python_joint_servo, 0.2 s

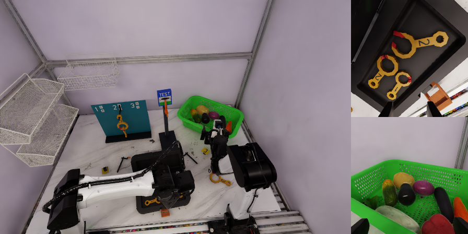R joints 3 99 26 68 10 3, 432 -304 141, 99 -12 -9, -12 -99 -2, 92. L joints -77 108 89 -70 -14 -29, 122 -33 106, 23 4 -97, -72 -67 -20, 34. Camera -126 -65 822, 69 -5 -72, -8 -100 -1
right.servo_j([0.045, 1.728, 0.461, 1.195, 0.172, 0.056])
right.gripper.move(0.092)
left.servo_j([-1.340, 1.878, 1.549, -1.229, -0.243, -0.510])
left.gripper.move(0.034)

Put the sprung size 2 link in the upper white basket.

left.servo_j([-1.284, 1.921, 1.566, -1.178, -0.162, -0.197])
left.gripper.move(0.035)
